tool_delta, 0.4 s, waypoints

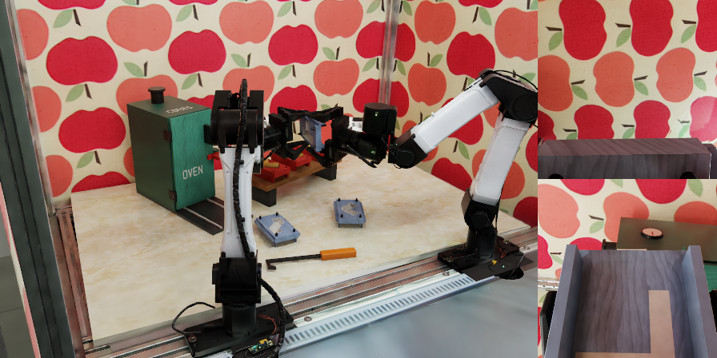R 104 379 1174, -79 -3 62, 5 99 10, 92. L 94 380 1212, 85 -10 51, -7 -100 -7, 78. Camera 632, 0 40 92, 100 0 0

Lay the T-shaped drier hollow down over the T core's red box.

R500502500500500500477 L500500500500500501490
